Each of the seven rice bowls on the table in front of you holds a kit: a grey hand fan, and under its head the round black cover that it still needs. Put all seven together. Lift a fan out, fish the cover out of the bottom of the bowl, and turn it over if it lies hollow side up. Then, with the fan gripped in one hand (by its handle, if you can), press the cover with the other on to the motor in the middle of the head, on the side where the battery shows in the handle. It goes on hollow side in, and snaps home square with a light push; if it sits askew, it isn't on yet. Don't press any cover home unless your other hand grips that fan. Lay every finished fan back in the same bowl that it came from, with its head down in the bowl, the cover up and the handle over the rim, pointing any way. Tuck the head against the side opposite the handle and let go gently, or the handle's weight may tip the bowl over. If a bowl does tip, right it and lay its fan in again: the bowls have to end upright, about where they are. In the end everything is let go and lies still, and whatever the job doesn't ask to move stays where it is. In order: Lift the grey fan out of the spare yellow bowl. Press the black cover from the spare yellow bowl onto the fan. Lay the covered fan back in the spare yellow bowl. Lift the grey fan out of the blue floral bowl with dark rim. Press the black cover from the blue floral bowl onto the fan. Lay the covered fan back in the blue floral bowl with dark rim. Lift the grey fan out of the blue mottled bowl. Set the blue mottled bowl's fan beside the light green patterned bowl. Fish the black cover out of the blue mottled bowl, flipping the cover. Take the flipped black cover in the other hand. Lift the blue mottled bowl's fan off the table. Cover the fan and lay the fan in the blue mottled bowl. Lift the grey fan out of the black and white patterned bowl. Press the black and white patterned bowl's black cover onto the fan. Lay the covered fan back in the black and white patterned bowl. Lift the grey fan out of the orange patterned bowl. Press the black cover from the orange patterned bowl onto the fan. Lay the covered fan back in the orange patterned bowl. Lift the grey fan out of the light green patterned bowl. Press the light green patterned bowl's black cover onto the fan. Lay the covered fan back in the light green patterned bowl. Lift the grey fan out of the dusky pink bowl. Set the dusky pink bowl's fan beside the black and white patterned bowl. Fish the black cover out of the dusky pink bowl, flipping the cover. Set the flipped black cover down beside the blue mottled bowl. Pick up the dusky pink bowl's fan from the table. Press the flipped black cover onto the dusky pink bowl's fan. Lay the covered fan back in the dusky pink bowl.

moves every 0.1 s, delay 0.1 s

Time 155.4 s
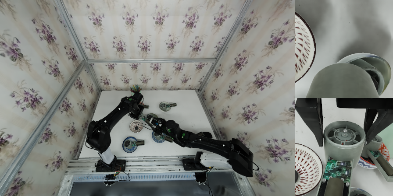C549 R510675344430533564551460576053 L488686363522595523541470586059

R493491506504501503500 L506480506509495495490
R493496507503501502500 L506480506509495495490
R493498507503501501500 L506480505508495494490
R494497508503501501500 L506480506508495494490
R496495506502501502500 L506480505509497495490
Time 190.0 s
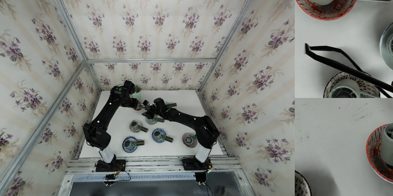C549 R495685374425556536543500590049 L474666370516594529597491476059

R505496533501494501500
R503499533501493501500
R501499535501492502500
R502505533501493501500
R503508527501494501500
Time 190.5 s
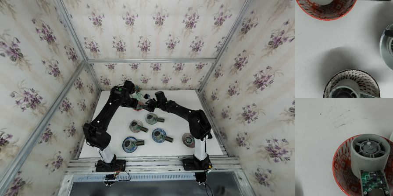C549 R496686389423555532539501592049 L474666370516594529597491476059

R500507521501495501500
R499504514501496501500
R497503510501496501500
R497502508502497502500
R496502508502498502500
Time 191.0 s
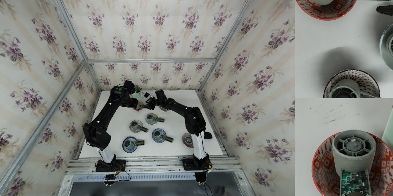C549 R496691395422555529535502594049 L474666370516594529597491476059

R497503508
R497500509502499502500
R496499510503499502500
R495498510503499502500
R495498510504499503500
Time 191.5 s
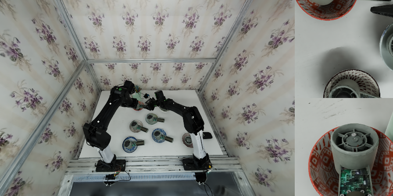C549 R495695396422556527535503594049 L474666370516594529597491476059

R496495508504499503500
R497493507503499502500
R498493506503499502500
R498493505503499502500
R498494505502499502500
R498493505502499502500
R498494505502499502500
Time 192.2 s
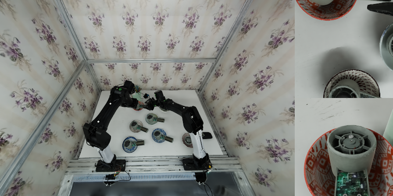C549 R495696397422556528535502594049 L474666370516594529597491476059

R499496504
R500498502
hold
hold
hold
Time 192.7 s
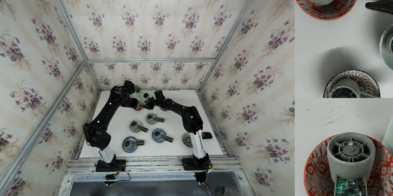C549 R494695398420554528534501594049 L474666370516594529597491476059

R498506503
R496512505500501499500
R494519506
R494520506
R495518506501502499500
R495510504
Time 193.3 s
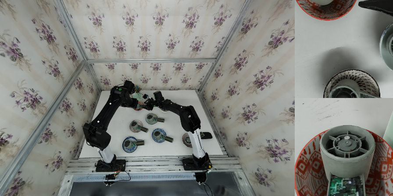C549 R493701400421554527534502594049 L474666370516594529597491476059

R495506503
R494506502
R494509501
R494511500
R495508500
